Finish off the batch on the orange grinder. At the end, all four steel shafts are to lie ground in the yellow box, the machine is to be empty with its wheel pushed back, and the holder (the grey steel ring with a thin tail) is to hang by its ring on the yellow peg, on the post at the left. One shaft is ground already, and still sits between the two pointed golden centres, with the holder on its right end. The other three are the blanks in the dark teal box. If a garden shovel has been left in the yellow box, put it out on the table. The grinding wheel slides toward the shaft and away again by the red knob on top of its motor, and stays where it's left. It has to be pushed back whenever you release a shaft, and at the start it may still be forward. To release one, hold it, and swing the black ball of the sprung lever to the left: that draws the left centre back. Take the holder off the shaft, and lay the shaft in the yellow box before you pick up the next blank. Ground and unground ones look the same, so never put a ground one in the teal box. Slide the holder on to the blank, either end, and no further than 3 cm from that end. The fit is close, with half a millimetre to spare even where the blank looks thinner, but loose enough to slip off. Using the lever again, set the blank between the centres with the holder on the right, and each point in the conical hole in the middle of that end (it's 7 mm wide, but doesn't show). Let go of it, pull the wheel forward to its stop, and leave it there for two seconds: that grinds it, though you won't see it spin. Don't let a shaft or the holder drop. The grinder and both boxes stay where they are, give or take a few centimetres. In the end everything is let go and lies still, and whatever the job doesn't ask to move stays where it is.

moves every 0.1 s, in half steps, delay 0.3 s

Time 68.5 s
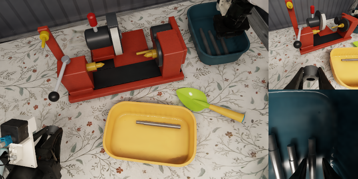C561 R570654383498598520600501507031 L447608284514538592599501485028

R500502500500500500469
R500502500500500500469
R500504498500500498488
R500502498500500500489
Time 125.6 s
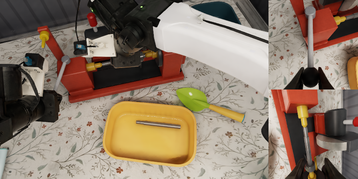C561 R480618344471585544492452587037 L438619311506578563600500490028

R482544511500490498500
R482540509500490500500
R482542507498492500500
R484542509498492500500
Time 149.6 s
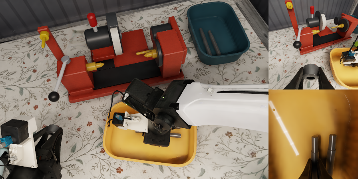C561 R501653297481598506516497599012 L447608284514537592599501485028

R497498504502500502514
R497496504502500500508
R500490502502500500505
R502482500
R506458499500504498500
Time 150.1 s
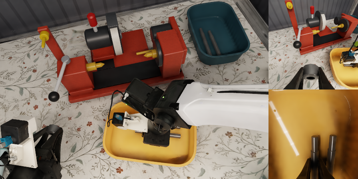C561 R500653297480598506516497599023 L447608284514537592599501485028

R509432498498508498500
R511398498498522500500
R517376497498532500500
R546392514498542498500
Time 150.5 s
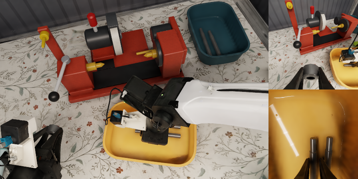C561 R499649298480598507517497598021 L447608284514537592599501485028

R574418529495546493500
R596460540494544489500
R602484551494542489500
R594494552498536491500
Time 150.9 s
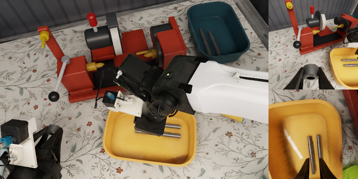C561 R501630302476597511535498594021 L447608284514537592599501485028

R569494534499524494500
R567496534501522494500
R572498537499524494500
R582498547499528494500
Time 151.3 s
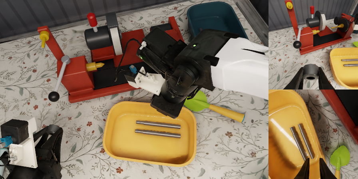C561 R513628311480597513552499585021 L447608284514537592599501485028

R569498534499520494500
R563496531501518496500
R564494536501520496500
R574492546500524498500
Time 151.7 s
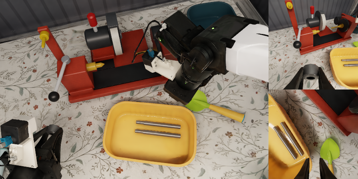C561 R522629319483597514563500577021 L447608284514537592599501485028

R560492537500518498500
R556492538500516498500
R557496540498516498500
R566500548496520497500
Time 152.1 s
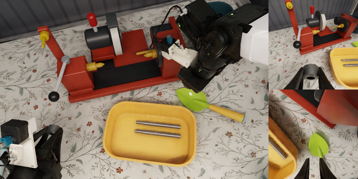C561 R533628326485597518574499567021 L447608284514537592599501485028

R556506536495516495500
R550508537495516497500
R547508542495518497500
R554508558495522497500
